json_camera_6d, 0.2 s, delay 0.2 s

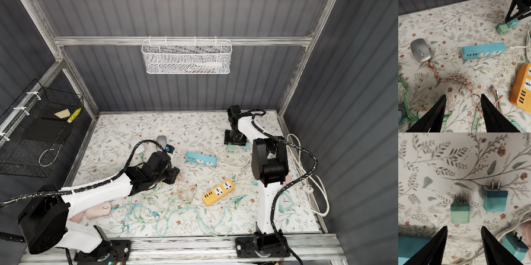R 177 57 1002, 3 45 89, 99 8 -8, 59. L -122 162 859, 31 0 95, 91 29 -30, 61. Camera 885, 0 -63 -78
{"right": {"position": [0.177, 0.057, 1.002], "rotation": [0.111, -0.889, 0.445, 0.993, 0.084, -0.079], "gripper": 0.059}, "left": {"position": [-0.122, 0.162, 0.859], "rotation": [0.275, -0.957, -0.093, 0.910, 0.291, -0.296], "gripper": 0.061}}

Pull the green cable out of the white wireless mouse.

{"right": {"position": [0.122, 0.051, 0.954], "rotation": [0.009, -0.944, 0.331, 0.998, 0.029, 0.054], "gripper": 0.060}, "left": {"position": [-0.154, 0.139, 0.878], "rotation": [0.147, -0.989, 0.008, 0.964, 0.141, -0.225], "gripper": 0.067}}
